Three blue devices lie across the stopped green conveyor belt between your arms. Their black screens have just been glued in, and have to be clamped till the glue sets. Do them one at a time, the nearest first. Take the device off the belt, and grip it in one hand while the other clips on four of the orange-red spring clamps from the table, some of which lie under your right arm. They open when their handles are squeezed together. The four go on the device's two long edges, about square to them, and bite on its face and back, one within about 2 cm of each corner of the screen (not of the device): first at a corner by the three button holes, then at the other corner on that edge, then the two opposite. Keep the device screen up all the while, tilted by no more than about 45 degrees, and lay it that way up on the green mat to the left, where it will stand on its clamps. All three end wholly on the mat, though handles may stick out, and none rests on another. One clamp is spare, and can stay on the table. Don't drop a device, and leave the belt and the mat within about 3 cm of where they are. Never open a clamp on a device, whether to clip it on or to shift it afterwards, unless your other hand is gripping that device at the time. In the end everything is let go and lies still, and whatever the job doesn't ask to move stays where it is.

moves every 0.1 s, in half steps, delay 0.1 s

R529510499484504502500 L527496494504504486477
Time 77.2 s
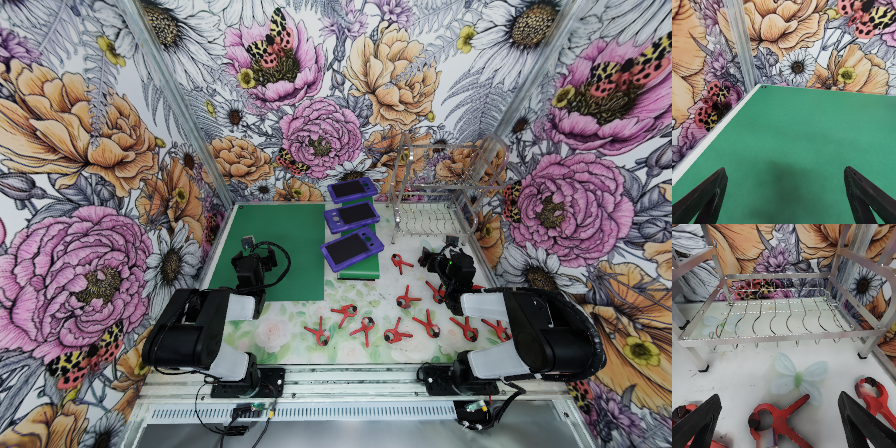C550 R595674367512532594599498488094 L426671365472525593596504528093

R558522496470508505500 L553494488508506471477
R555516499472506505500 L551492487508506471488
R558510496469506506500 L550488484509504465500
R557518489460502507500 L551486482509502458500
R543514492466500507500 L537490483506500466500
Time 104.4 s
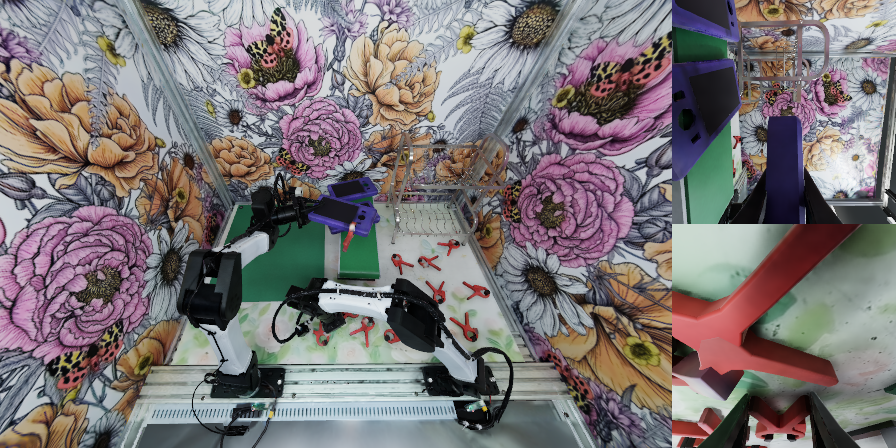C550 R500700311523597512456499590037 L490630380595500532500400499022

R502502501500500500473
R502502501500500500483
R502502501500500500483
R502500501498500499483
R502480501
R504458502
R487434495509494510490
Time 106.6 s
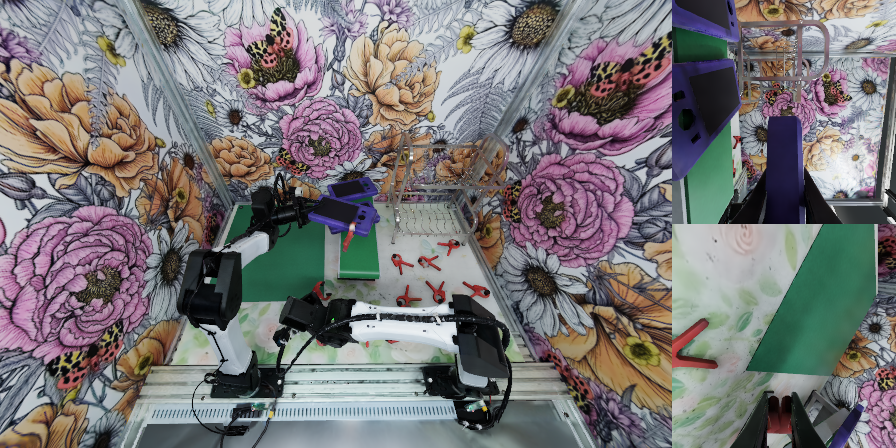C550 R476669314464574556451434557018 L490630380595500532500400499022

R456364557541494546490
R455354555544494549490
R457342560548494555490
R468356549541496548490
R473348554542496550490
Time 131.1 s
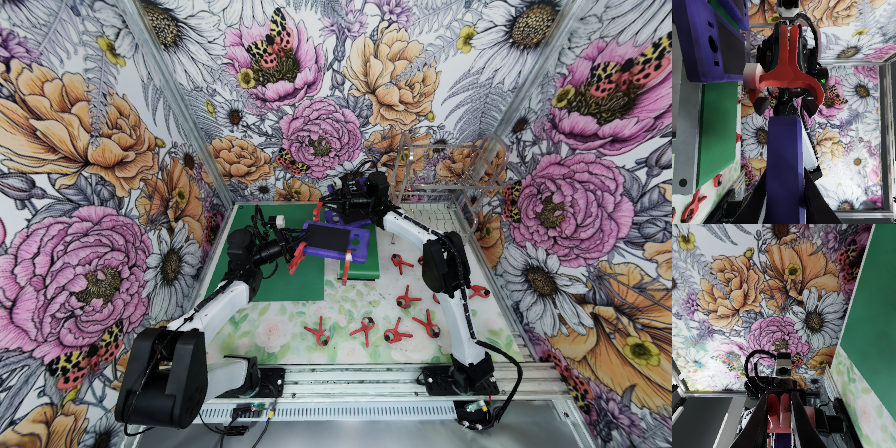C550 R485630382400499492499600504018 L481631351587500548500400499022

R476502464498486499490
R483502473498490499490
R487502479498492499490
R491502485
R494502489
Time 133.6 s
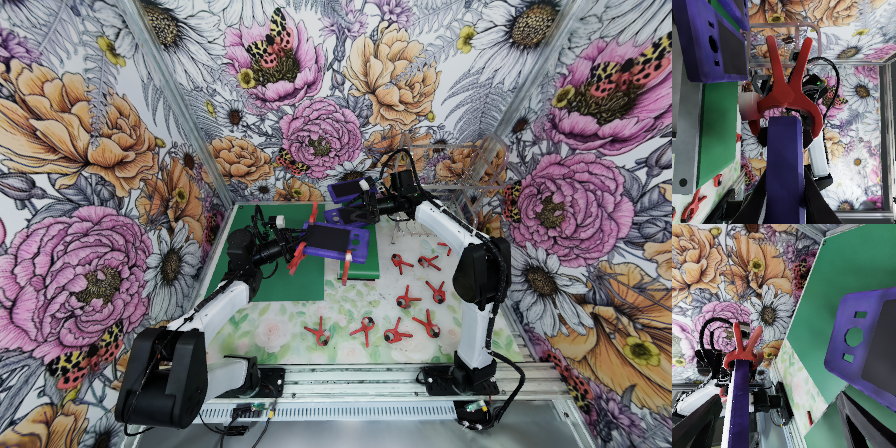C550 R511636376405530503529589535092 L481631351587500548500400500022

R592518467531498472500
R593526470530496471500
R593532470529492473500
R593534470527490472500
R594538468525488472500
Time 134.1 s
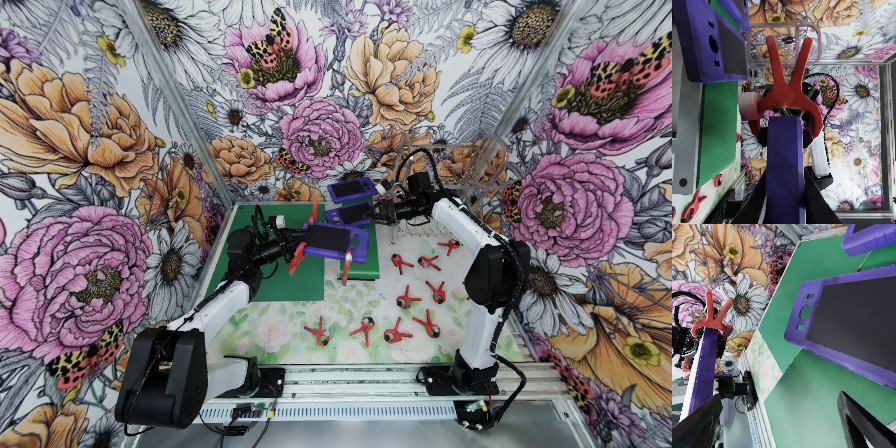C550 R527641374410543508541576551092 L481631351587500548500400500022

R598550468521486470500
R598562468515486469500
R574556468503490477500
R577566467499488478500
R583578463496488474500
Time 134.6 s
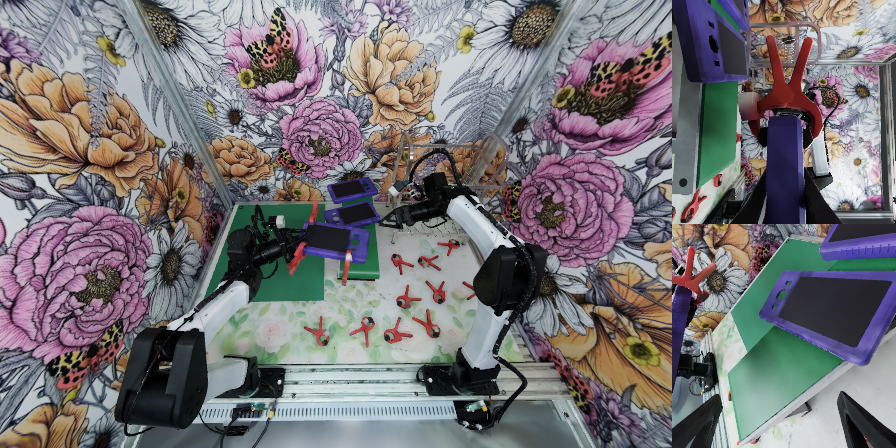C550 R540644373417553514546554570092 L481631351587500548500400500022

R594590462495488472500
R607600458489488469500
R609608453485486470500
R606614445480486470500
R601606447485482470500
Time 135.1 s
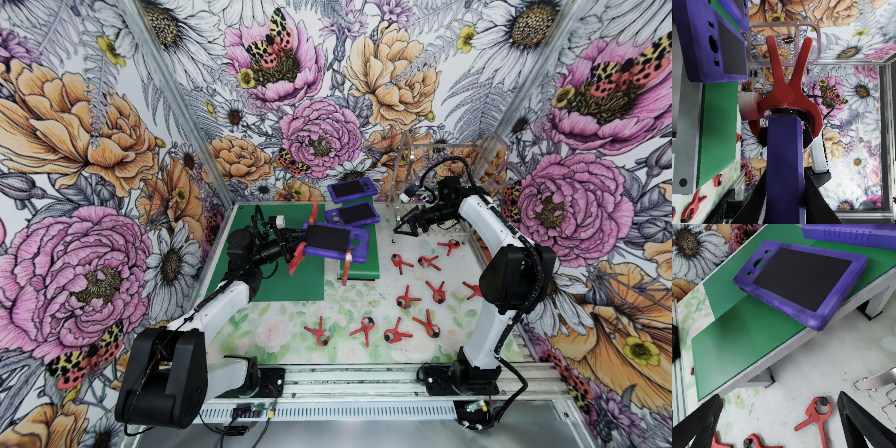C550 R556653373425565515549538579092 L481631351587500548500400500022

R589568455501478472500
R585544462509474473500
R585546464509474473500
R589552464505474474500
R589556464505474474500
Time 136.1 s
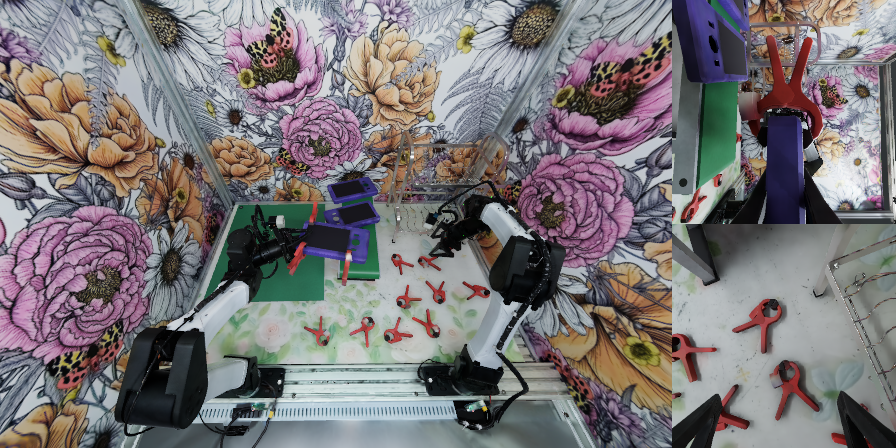C550 R589673368449585511537511592092 L481631351587500548500400500022

R555560478500472478500
R546558478500474478500
R537552479501476483500
R533548479500478485500
R528544481497482486500
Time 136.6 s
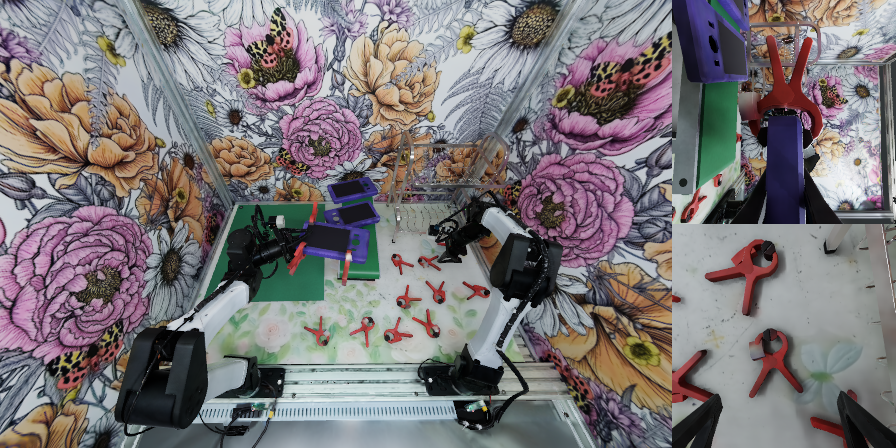C550 R600683369461592509520499598092 L481631351587500548500400500022

R525538478496486490500
R516528477494490493500
R511526474492496499500
R506526475489498500500
R505530472488500502500
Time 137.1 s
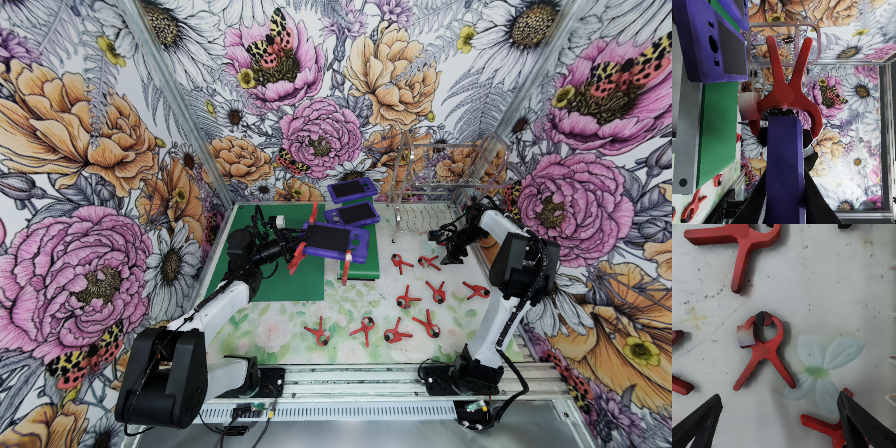C550 R603688370467594510512494599092 L481631351587500548500400500022

R504532471488500503500
R502532470488502503500
R503524473488502503500
R501518472488502503500
R501514472490502504500
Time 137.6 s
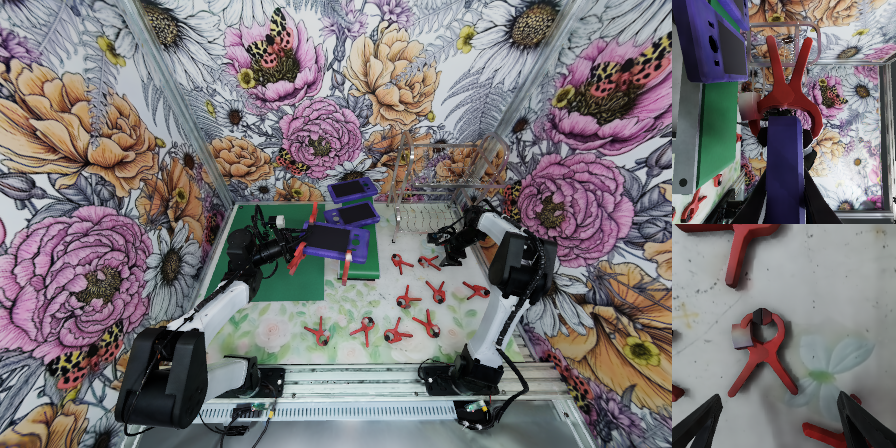C550 R603691370467594509512494599092 L481631351587500548500400500022

R502512470490502504500
R502512470488502503500
R502510470488502503500
R500506474490502502500
R499506478490500502500
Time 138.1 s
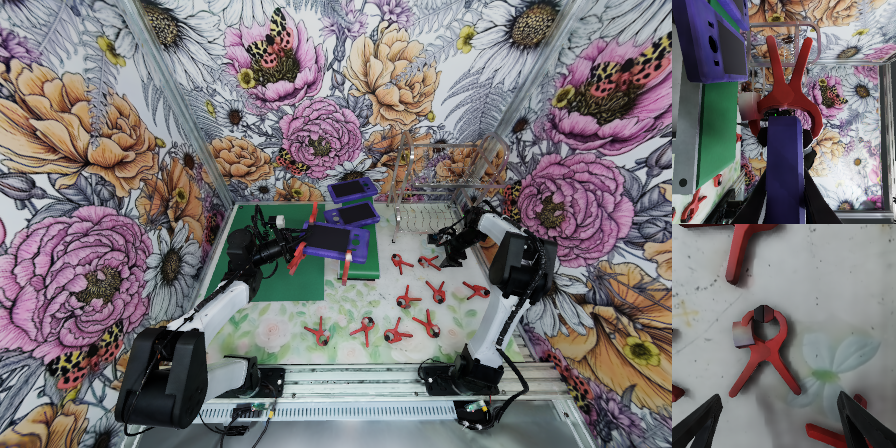C550 R604692369467594508512496599092 L481631351587500548500400500022

R498502484493500501500
R499498493
hold
hold
hold
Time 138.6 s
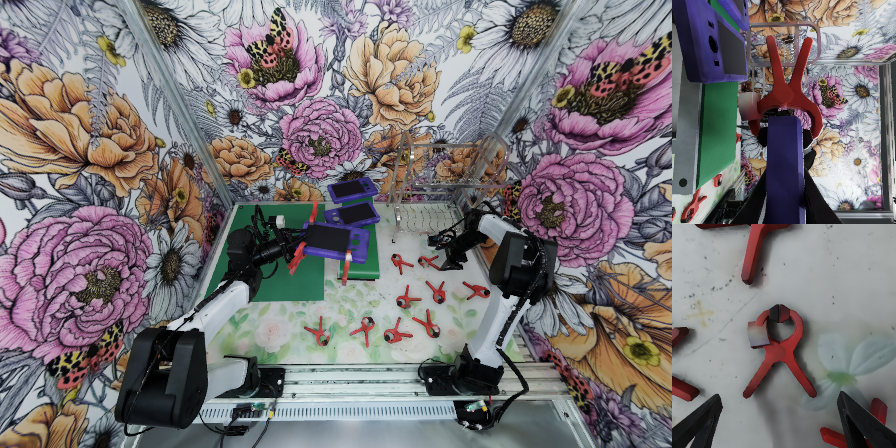C550 R603693366466594504513500599092 L481631351587500548500400500022

hold
R506516502
R509532499502502501500
R508542501
R506546502
R502534510
R500522511
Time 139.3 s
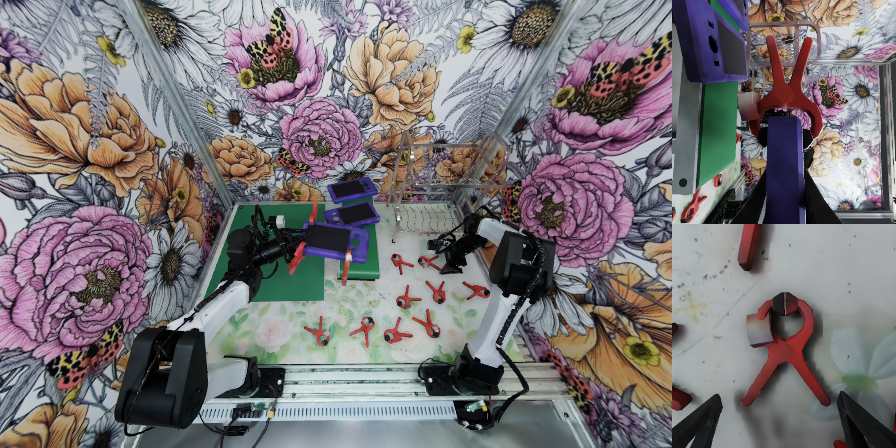C550 R604697365466594503514502599092 L481631351587500548500400500022

R500512511
R499508508
R499506506
R498506506
R498506504
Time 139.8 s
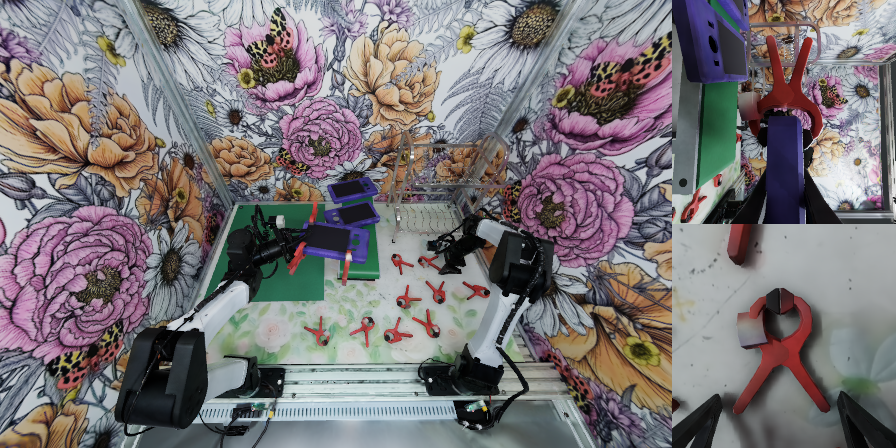C550 R605699365466594505514500599092 L481631351587500548500400500022

R498506504
R497504501500500500460
R497504501500500500460
R499504502500500500460
R499504502500500500460
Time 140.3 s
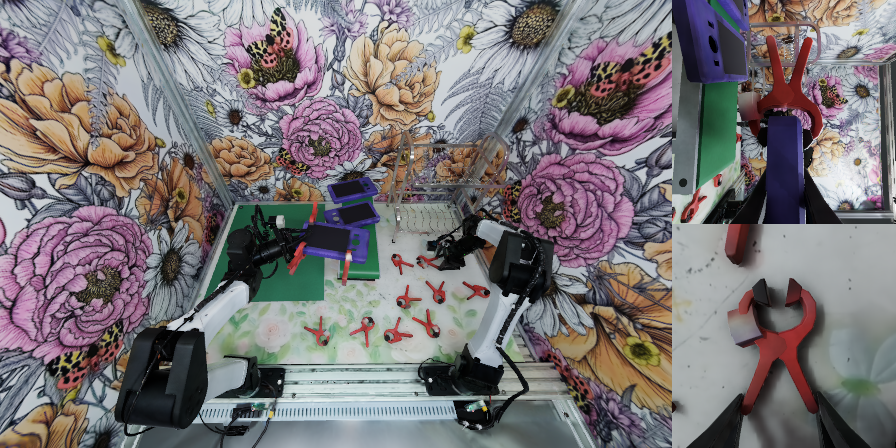C550 R605700366466594505514500599052 L481631351587500548500400500022

R501504503501500498460
R501504503501500498473
R503502503501500498483
R504502502501500498483
R502502501501500498483
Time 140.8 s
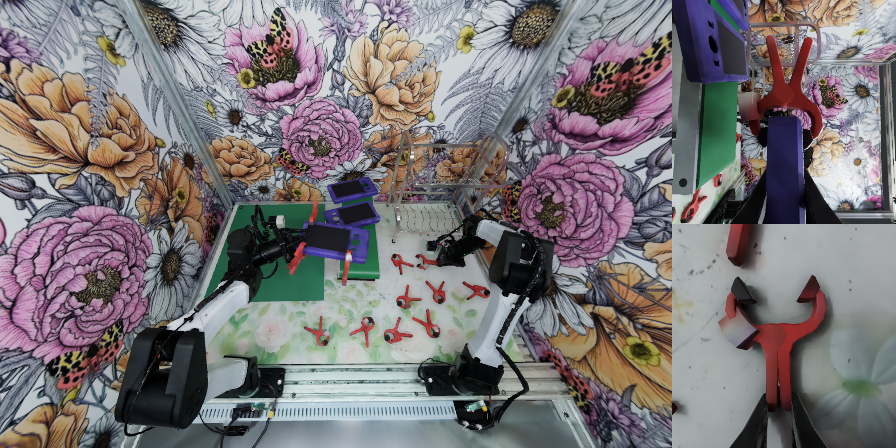C550 R604700365466594505514500599018 L481631351587500548500400500022

R502482501
R501460498
R491434505513494505490
R481410514527486514490
R465386520539480521490
R450366525547478527490
R437364525550476530490
R429372524549476532490
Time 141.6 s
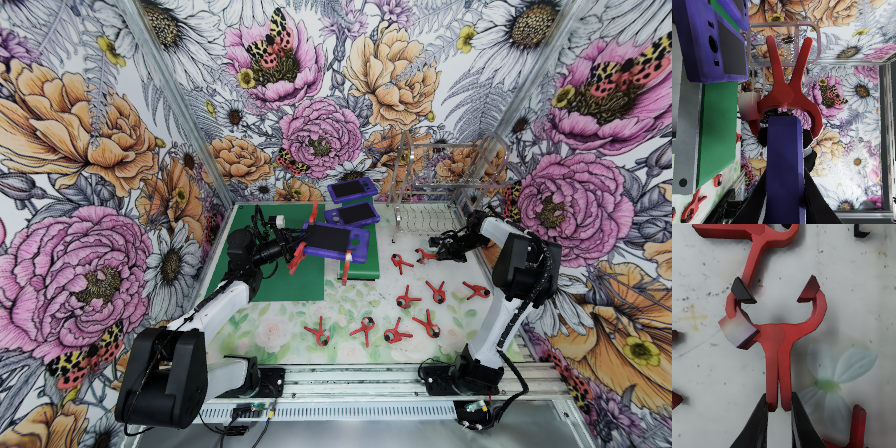C550 R601690368459590515505486599018 L481631351587500548500400500022

R417380526551474534490
R410380529551474534490
R398376531552472535490
R391370532555470534490
R391368527555472534490
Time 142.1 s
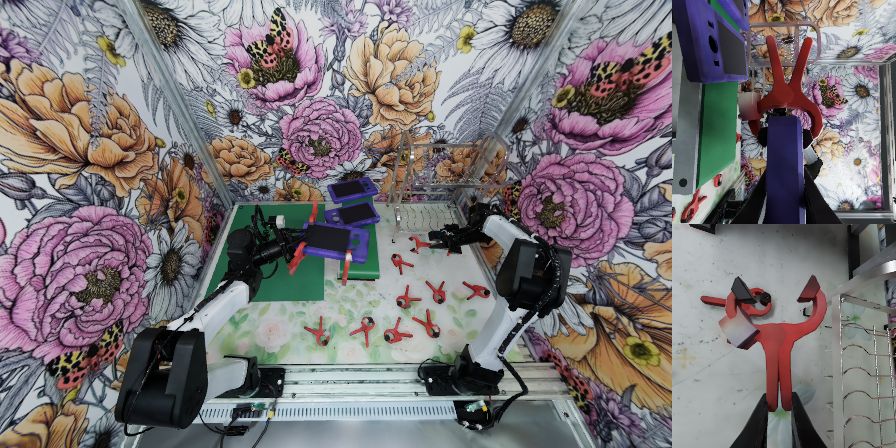C550 R589676374443577529497462593018 L481631351587500548500400500022

R393368526555472534490
R396370525556472532490
R398370524555472534490
R401376523553472533490
R402378521553472533490
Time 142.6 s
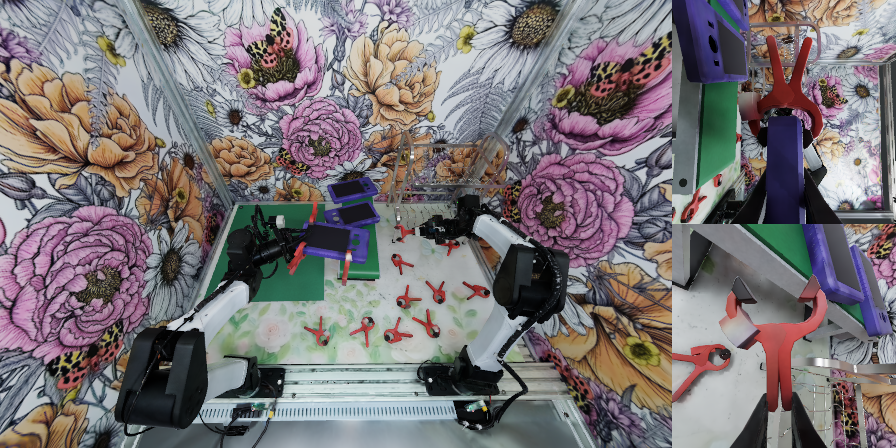C550 R571663380427557537490437577018 L481631351587500548500400500022

R403382520554472532490
R403382518554470532490
R431394510544478525490
R431396508544476525490
R427404508544474525490
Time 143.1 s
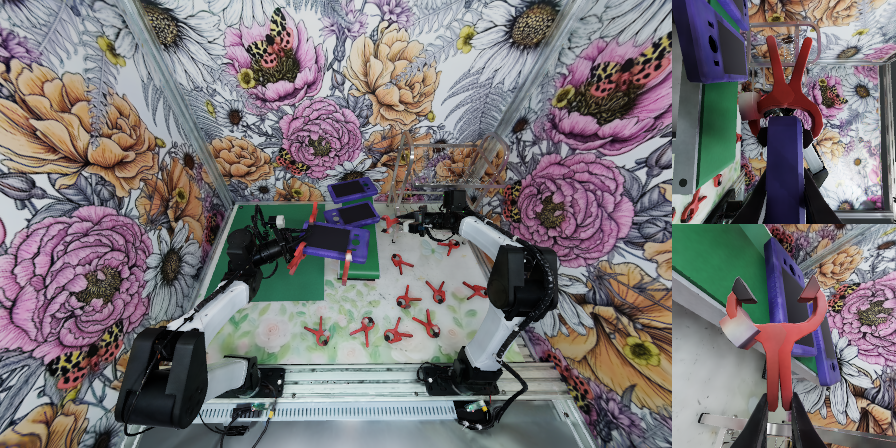C550 R555653385415537538490419557018 L481631351587500548500400500022

R414404507548468525490
R406408506550464526490
R410418501549462523490
R416416497552464522490
R420408488553462523490
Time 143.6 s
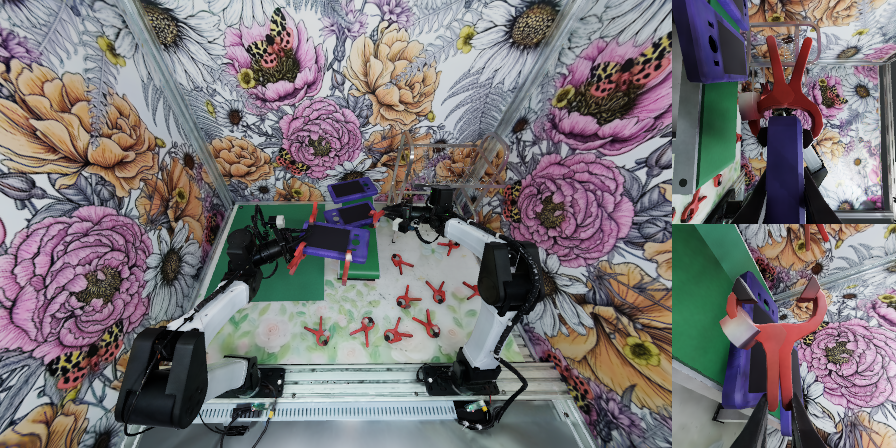C550 R540645388406519530492407535018 L481631351587500548500400500022

R424406481552464520490
R444416478543470516490
R454424474538474514490
R462432473534476512490
R463438474531478509490
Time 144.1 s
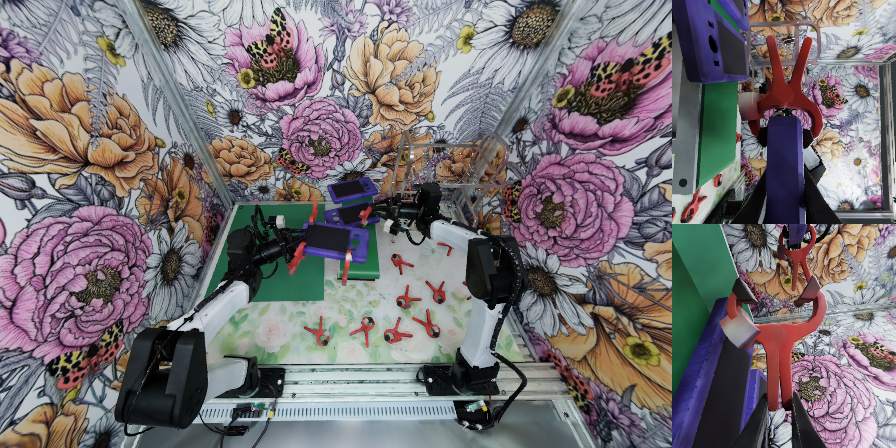C550 R528639386401505516497401513018 L481631351587500548500400500022

R463444474527480507490
R471446477523482508490
R476452479519486506490
R481458479513486505490
R479460478509488504490
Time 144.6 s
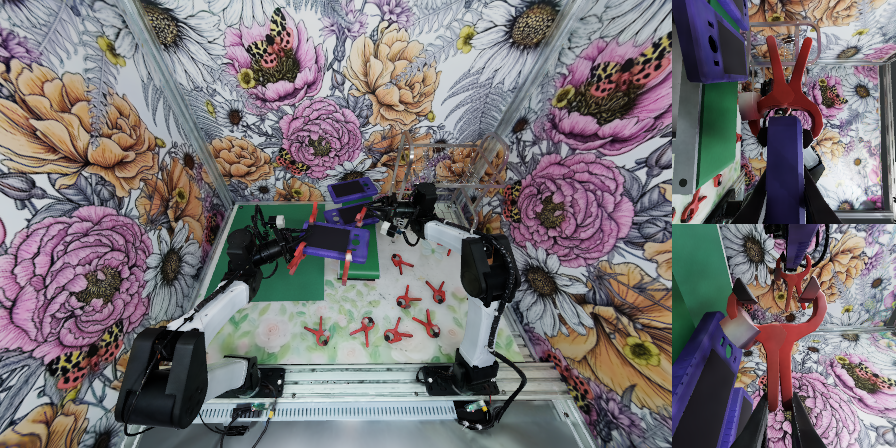C550 R524636383400501507499400502018 L481631351587500548500400500022

R480460476507486503490
R483464480506490502490
R487464484506492502490
R489464489506494502490
R491464490506494502490
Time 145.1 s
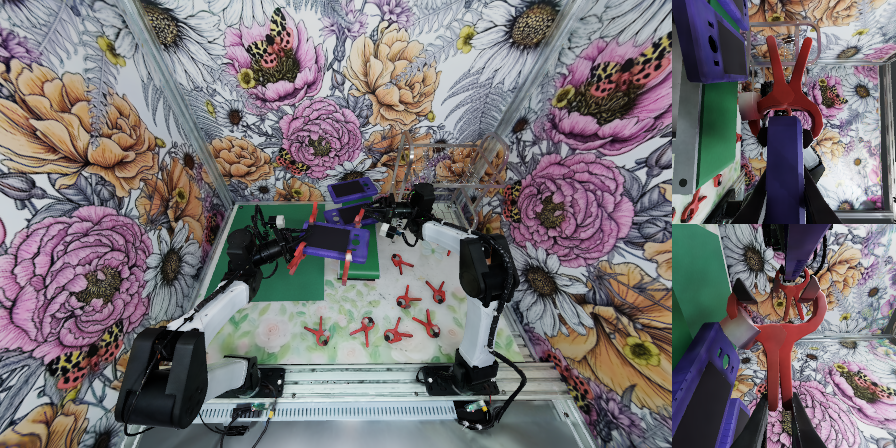C550 R522636381400500503500400501018 L481631351587500548500400500022

R491464492506496502490
R492464492506496502490
R492464492506496502490
R492466492506496502490
R496474494506498502490
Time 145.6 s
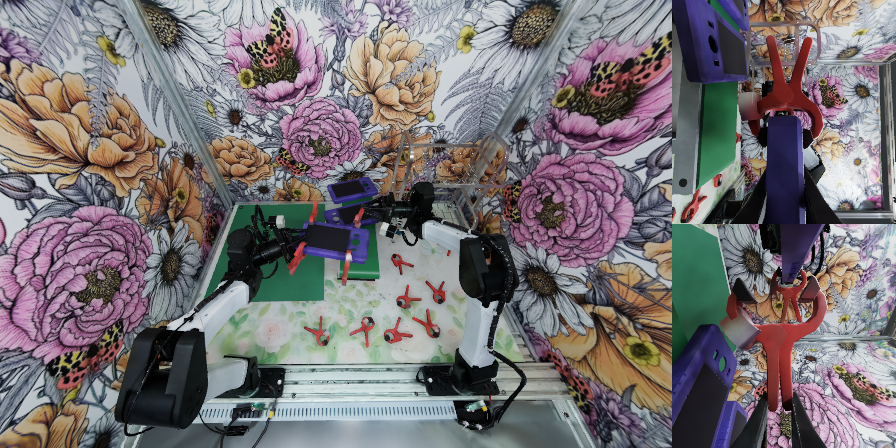C550 R521634380400500502500400500018 L481631351587500548500400500022

R500482496
R502486496
R502488496
R502490496
R502490496
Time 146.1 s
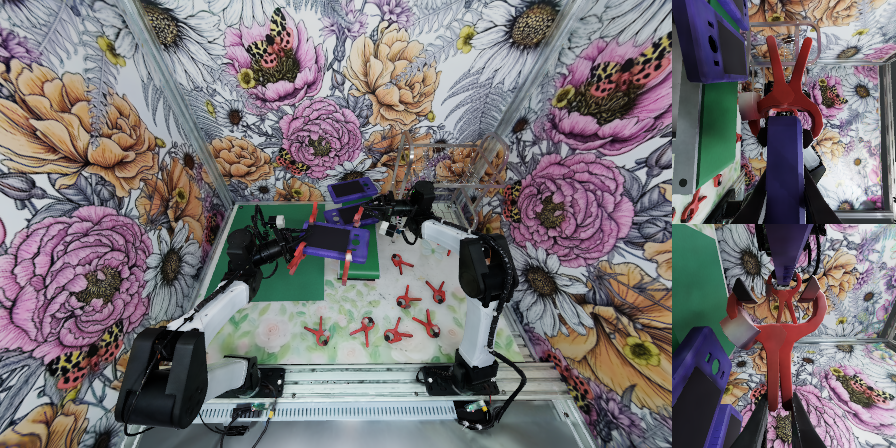C550 R520633380400499501501400500018 L481631351587500548500400500022

R502490496
R501492498
R501494498
hold
hold
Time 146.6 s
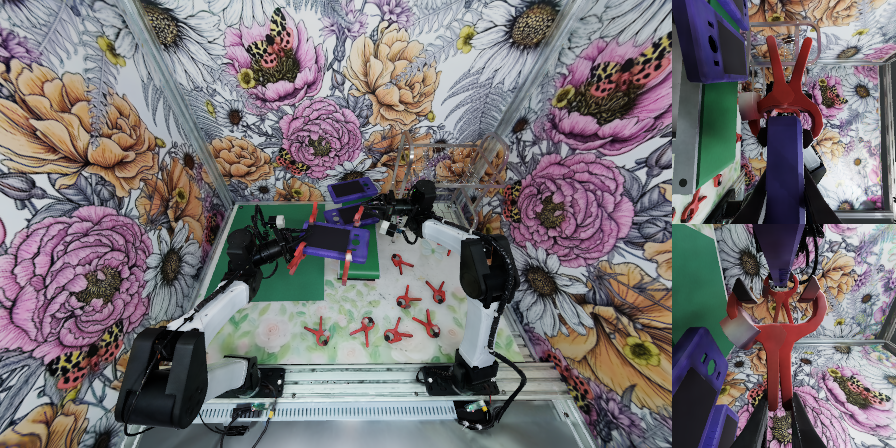C550 R520631380400499500501400498018 L481631351587500548500400500022

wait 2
R498502499492498499490
R497502497485498500490
R492502492487496499490
R489502489489494500490
R483502480494490499490
R479502474496486498490
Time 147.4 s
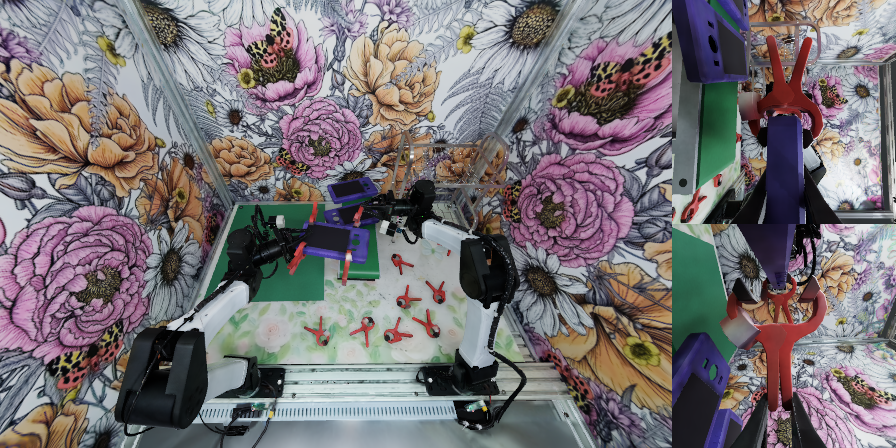C550 R520631379400499499501400503018 L481631351587500548500400500022

R476502470498484499490
R477502468498484499490
R478502469498484499490
R479502472498484499490
R485502479498488499490
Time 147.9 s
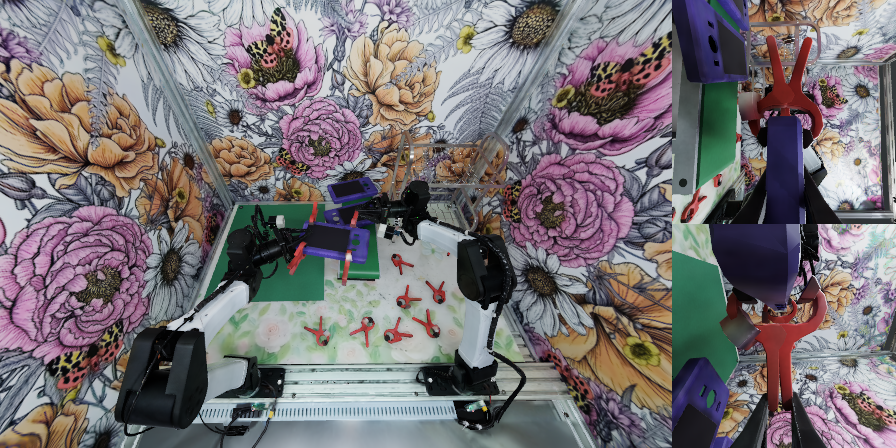C550 R515631373401499489500400504018 L481631351587500548500400500022

R491502485498492499490
R496504494
R499504497
R498504499498498499540
R498504499498498499540
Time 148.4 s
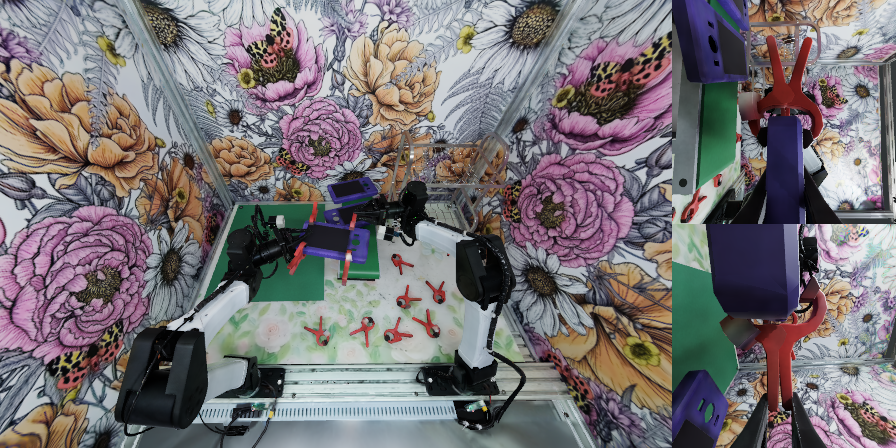C550 R514631371401499485500400504023 L481631351587500548500400500022

R498504499498498499535
R498502499498500499507
R496504498
R496502498
R513502521
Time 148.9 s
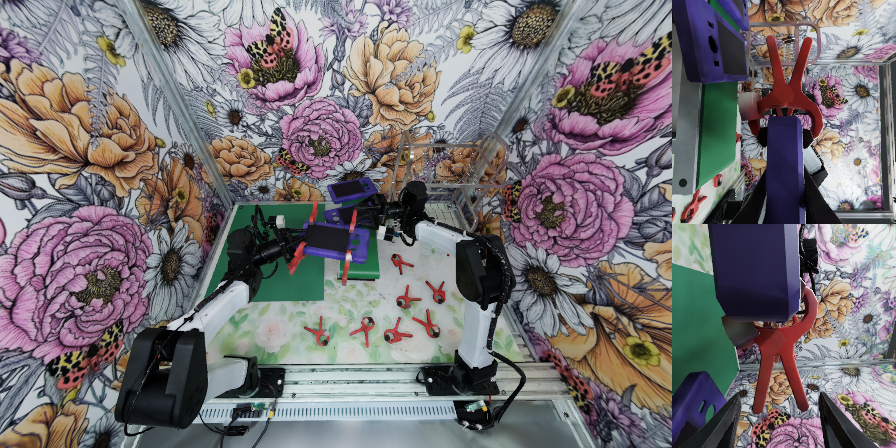C550 R513631370401499484500400504062 L481631351587500548500400499022

R529502540
R541506546489510495500
R551528543469522491500
R554542532458530487500 L478516521496486500490
R549538512457532484500 L457524540494474499490
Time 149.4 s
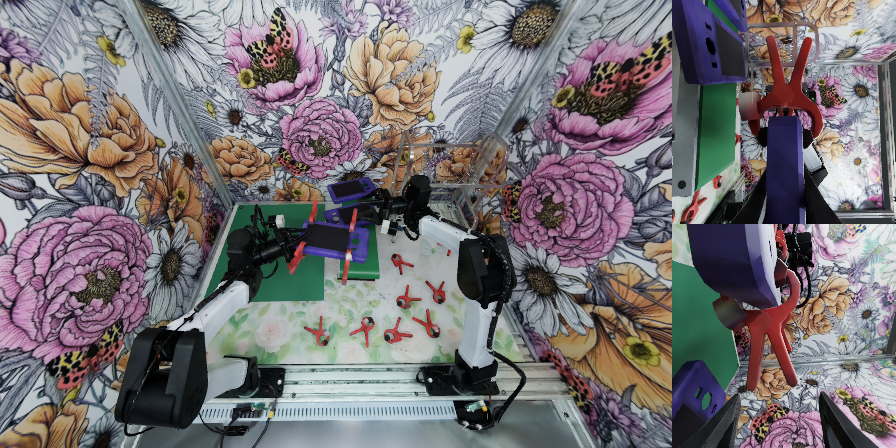C550 R518629374401500487499400509062 L481630351587499549500400498022

R535528500467526486500 L451526544492470499490
R533530484468526482531 L437534556492462499490
R533544473466526479531 L432538558492458499490
R532550475467522480516 L440534549494462498490
R537550464466522477500 L435534551494460498490
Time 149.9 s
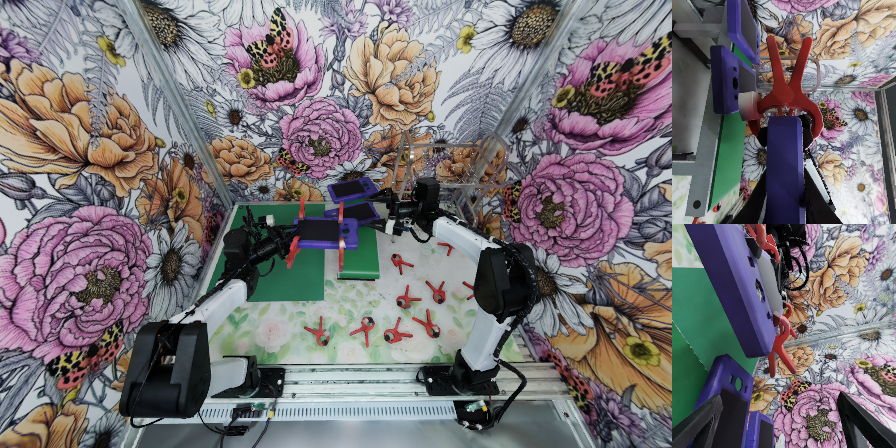C550 R523630371400508502492404528092 L473634359577502563500400503022

R542556453463524474500 L432528554496458498490
R538556455466520477500 L439520546501462498490
R542554448469520476500 L432518547501460498490
R546558443468518473500 L428514548501458498490
R543562444468516473500 L433512541501462498490
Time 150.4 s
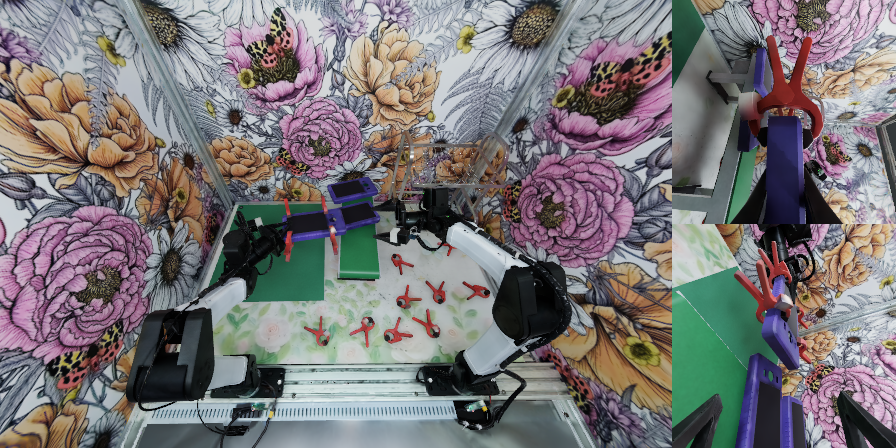C550 R529634362403522511485412545092 L462640368561505579499400507022

R545562439468516473500 L427512543501460498490
R546568433467514471500 L425508544503460499490
R546572433466514473500 L427504543504462500490
R547572431467512471500 L425500544506460501490
R546578426467510471500 L424492546508460501490
